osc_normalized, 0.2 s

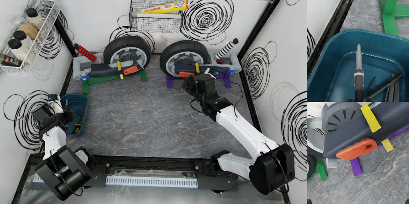R 353 -188 211, 83 11 -54, -23 -82 -52, 88. L 250 456 101, 75 21 -62, 26 -96 0, 10. Camera -130 -11 886, 49 2 -87, 3 -100 0

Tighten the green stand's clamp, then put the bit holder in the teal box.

[-0.068, -0.174, 0.021, -0.135, 0.036, 0.031, -1.00, 0.003, 0.002, 0.011, -0.005, -0.005, -0.004, 1.00]
